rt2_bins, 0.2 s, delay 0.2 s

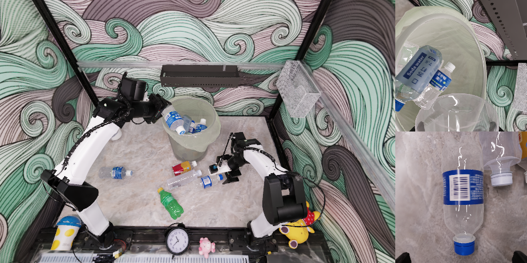R 263 -181 104, -3 46 -89, 93 33 15, 88. L 414 66 381, 66 -48 -58, 24 -60 77, 59. Camera -127 -71 879, 64 0 -76, 1 -100 0

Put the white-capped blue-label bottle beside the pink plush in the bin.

0 127 131 121 128 128 128 18 149 118 124 129 117 119 114
